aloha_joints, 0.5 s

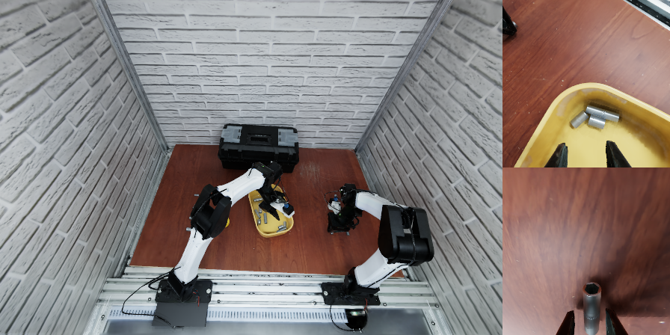R joints -5 96 52 -51 -10 -6, 243 -301 19, -10 17 -98, -1 -99 -17, 24. L joints -40 128 109 -68 37 98, 272 -60 101, -37 -48 -80, -68 72 -12, 33. Camera -113 66 891, 63 0 -78, 1 -100 1
[-0.705, 2.235, 1.905, -1.191, 0.644, 1.703, 0.35, -0.090, 1.677, 0.904, -0.895, -0.172, -0.102, 0.26]

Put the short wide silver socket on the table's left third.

[-0.724, 2.272, 1.701, -0.940, 0.634, 1.678, 0.34, -0.090, 1.677, 0.905, -0.895, -0.172, -0.102, 0.26]
